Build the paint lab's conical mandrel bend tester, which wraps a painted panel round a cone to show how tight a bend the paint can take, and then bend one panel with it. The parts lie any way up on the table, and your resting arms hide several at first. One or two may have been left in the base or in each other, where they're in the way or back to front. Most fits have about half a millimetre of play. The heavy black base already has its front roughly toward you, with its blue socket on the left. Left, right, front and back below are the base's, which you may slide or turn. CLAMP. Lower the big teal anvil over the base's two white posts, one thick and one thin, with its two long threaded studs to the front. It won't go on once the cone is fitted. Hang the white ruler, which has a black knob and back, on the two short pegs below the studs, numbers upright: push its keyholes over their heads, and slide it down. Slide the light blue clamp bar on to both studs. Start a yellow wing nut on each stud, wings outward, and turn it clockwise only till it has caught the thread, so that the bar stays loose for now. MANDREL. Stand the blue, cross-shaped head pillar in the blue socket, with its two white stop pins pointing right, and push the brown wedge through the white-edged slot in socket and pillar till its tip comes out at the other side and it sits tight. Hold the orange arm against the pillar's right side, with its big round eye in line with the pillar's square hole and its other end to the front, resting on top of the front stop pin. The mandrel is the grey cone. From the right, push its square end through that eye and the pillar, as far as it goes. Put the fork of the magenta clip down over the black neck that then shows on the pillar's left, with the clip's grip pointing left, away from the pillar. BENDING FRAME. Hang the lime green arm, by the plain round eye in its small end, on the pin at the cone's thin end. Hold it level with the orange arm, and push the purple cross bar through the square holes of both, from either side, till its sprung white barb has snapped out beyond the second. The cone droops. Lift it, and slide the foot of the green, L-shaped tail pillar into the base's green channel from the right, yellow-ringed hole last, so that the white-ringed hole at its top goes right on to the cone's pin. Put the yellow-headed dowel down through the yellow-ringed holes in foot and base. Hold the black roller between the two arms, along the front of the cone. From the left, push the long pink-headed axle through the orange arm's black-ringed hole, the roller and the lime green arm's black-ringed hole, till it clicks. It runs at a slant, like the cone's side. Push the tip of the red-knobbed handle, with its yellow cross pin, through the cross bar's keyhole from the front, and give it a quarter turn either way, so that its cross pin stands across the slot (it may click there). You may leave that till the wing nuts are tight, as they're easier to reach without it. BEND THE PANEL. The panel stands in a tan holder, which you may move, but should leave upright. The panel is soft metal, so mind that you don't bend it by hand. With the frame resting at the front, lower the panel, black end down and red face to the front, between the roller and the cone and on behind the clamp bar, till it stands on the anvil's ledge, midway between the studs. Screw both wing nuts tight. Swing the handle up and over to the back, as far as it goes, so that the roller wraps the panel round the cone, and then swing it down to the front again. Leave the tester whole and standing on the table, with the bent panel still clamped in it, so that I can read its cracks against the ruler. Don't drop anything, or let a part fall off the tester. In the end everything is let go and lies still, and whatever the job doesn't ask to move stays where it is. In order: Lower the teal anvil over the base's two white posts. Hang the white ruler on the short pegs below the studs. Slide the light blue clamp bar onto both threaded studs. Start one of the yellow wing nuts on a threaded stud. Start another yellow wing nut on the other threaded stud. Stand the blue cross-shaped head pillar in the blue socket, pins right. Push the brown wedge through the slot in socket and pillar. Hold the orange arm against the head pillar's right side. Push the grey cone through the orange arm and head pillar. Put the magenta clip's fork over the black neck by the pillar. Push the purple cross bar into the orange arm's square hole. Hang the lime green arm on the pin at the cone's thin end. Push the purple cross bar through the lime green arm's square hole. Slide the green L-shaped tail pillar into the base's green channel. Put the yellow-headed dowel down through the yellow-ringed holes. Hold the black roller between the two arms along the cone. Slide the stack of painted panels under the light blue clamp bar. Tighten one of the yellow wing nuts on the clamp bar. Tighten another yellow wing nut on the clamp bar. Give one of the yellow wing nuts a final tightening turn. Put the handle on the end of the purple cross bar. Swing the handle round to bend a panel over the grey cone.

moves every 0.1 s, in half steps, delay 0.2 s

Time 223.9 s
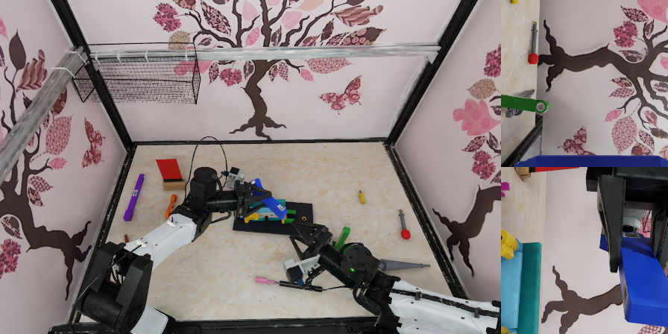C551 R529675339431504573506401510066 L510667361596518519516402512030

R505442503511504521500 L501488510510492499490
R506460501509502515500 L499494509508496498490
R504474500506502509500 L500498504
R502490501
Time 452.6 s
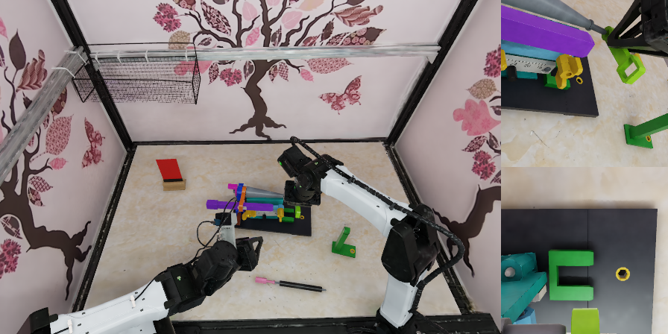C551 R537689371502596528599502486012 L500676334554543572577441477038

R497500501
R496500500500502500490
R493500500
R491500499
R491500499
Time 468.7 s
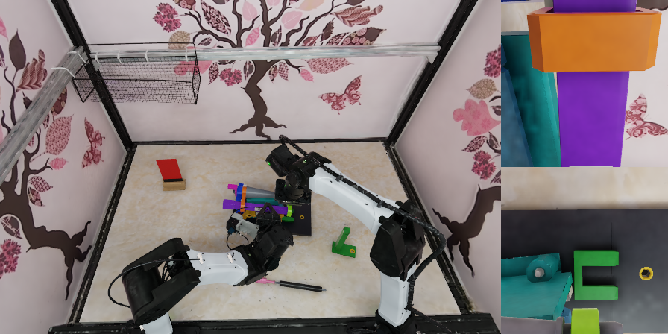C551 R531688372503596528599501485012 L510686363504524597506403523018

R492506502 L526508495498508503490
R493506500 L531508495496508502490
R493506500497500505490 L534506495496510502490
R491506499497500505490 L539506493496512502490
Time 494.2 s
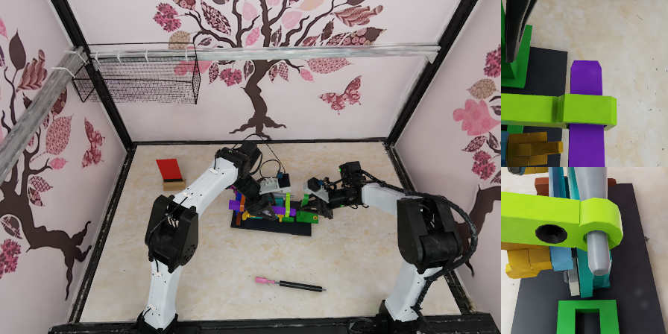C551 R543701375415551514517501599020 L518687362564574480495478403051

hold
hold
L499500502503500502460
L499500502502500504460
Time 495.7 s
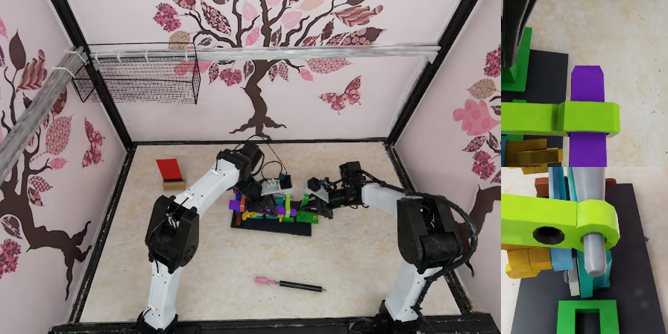C551 R543701375415551514517501599020 L519688362564574481494479402015

L502480501499504483490
R495500504501502503490 L504478498498504480490
R492500505 L506478494498504480490
R492502502 L507482493497504482490
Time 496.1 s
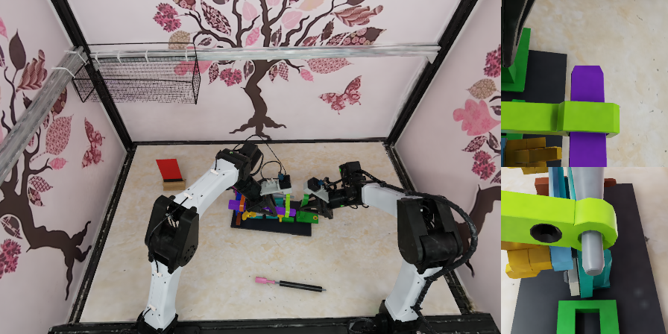C551 R543701376415551514517501599020 L519687362565573480493479402015

R491504499 L507486493496504484490
R492504498 L507486493496504484490
R494504499 L507486493496502484490
R497504498 L507486493495502485490
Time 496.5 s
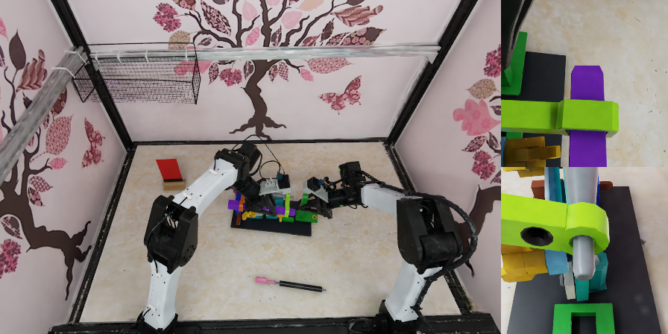C551 R542701376415550515517500599020 L519687362566573480492480402015

R497504498 L508486495497502486490
R497504498 L508486495497502486490
R497502498 L509486496497502486490
L507486497497502486490
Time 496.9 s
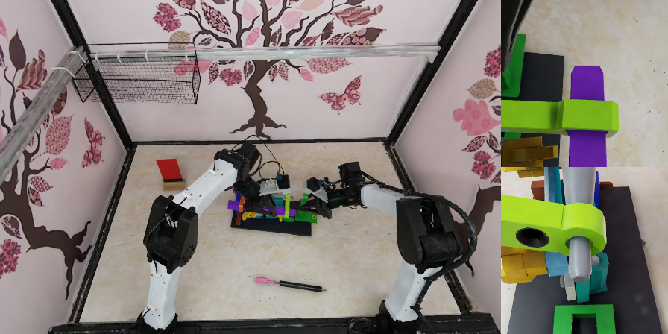C551 R542701376415550515517500598020 L519687362566572479492479402015

L507488497497502489490
L507490497499502490490
L505494499501502494490
L505496499
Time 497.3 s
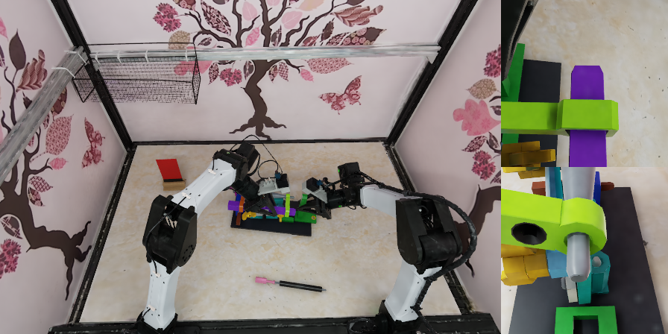C551 R541702376415550515517501598020 L519686361569569478491478403015

L504496500
hold
hold
hold
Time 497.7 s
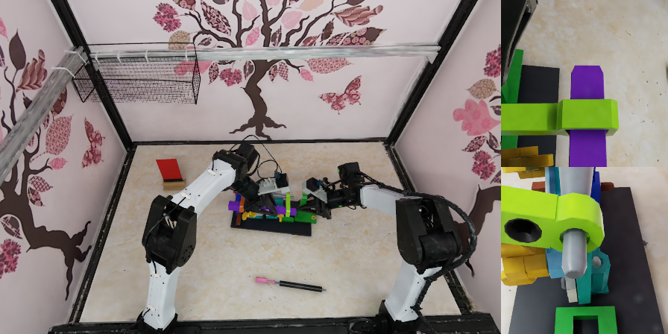C551 R541702376415550515517501598020 L519685361570568478490478403015

R496500502
R493500503498502499490
R490498505
R489498507501502498490
R490500508
R491500506
R488502504501500498490
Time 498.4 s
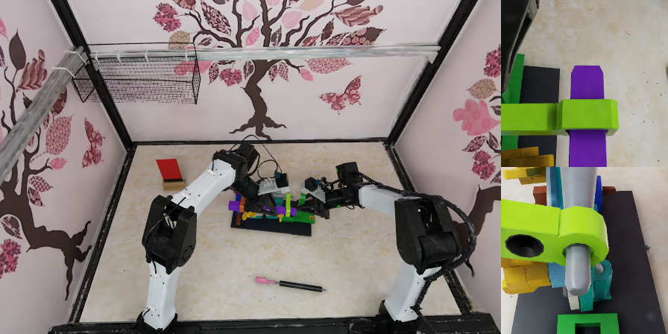C551 R540701376415550514517501598020 L519685361570568478490478403015

R486502503
R489500503
R491500504
R493500503
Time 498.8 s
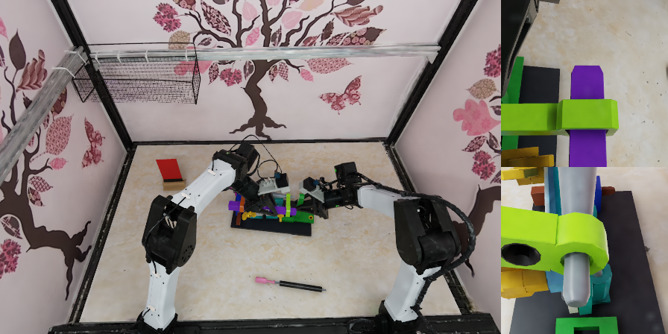C551 R539702376415550515518501598020 L519685361570568478490478403015

R493500503
R493500503
R493500503
R493500503
R495500501
R496500502
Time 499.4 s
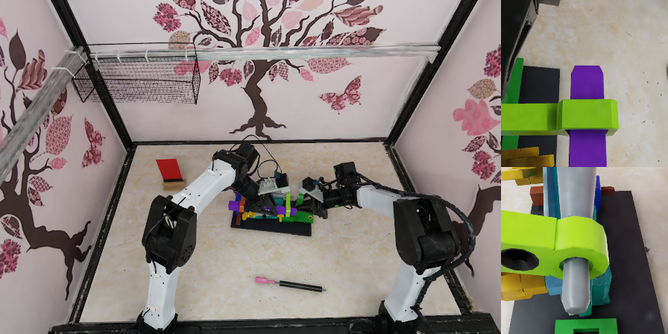C551 R539702376415551515518501598020 L519685361570568478490478403015

hold
R499500502502498501516
R499500502502498501516
R499500502502498501514
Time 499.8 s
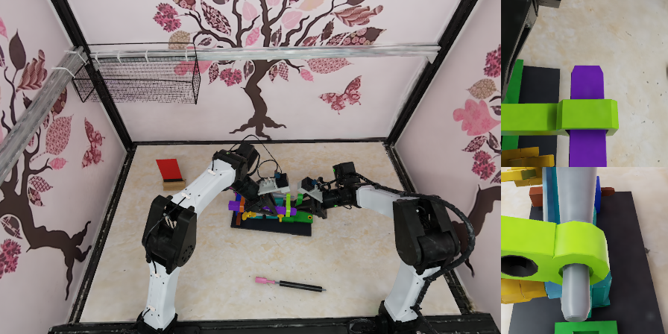C551 R538702376415551515518501598020 L519685361570568478490478403015

R504504505
R509506505
R507508504
R507508504
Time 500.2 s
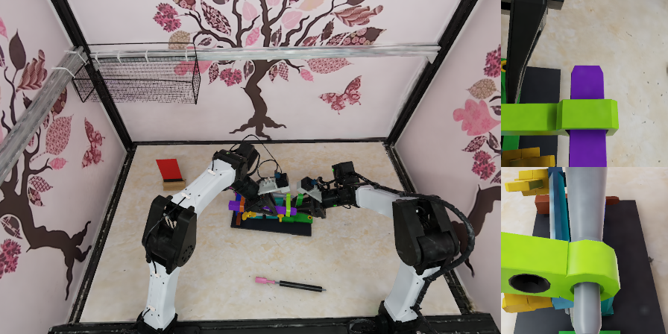C551 R537701376414549514516501599034 L519685361570568478490479403015

R506508501
R504508500
R504506500
R504506500
R504506500
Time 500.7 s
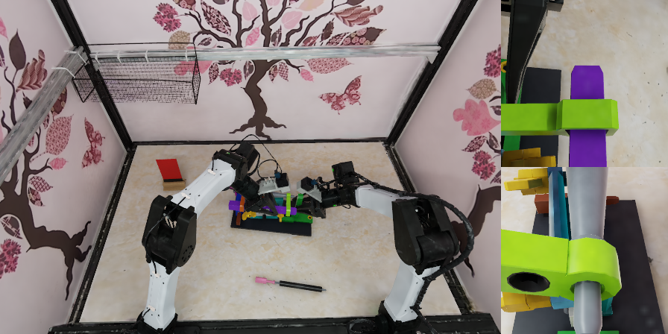C551 R537701376414549514516500599034 L519685361570568478490479403015

R504506500
R504504500
R504504500
hold
hold
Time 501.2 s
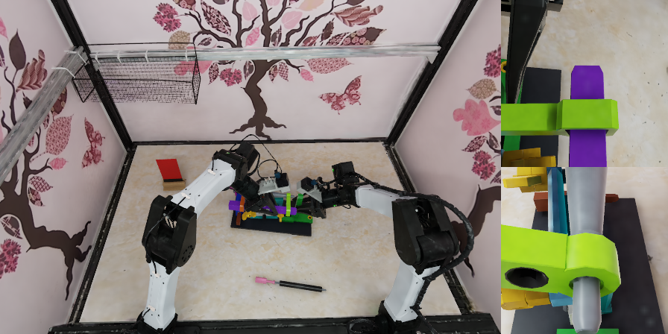C551 R537701376414550514516500599034 L519685361570568478490479403015

hold
hold
R517488492
R535476484503498499500
R547464489507496504500
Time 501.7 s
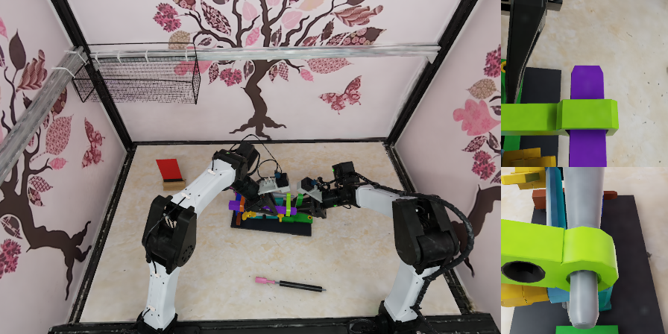C551 R538702376415550514516500599034 L519685361570568478490479403015

R546450493511494509500
R538474495511496516471
R529504494506498520471
R521524489502500520487
